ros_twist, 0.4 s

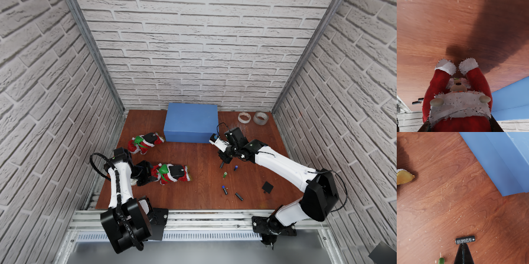R 299 -31 158, 38 41 -83, 85 -51 13, 0. L 168 292 113, 29 -49 -82, 91 40 8, 47. Camera -135 83 886, 61 1 -79, 7 -100 4

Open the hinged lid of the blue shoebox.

right_twist: {linear: {x: 0.114, y: -0.040, z: -0.010}, angular: {x: 0.24, y: -0.16, z: -0.09}}
right_gripper: {position: 0.000}
left_twist: {linear: {x: 0.007, y: 0.096, z: -0.003}, angular: {x: 0.00, y: 0.01, z: 0.29}}
left_gripper: {position: 0.036}
